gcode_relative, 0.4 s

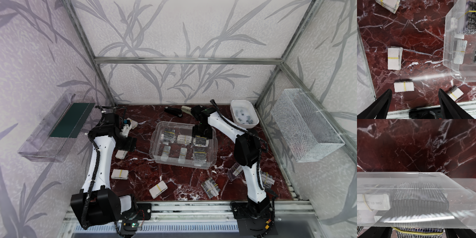R 390 -75 75, 9 1 -100, -14 -99 -2, 73. L 267 334 188, 30 -4 -95, -14 -99 0, 79. Camera -120 76 883, 63 -1 -77, -1 -100 1

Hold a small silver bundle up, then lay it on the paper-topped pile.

T1 G91 G1 X-6.3 Y-3.8 Z23.4 A-1.1 B1.5 C-0.5 S73.4
T2 G91 G1 X0.0 Y0.0 Z0.0 A0.0 B0.0 C0.0 S80.0
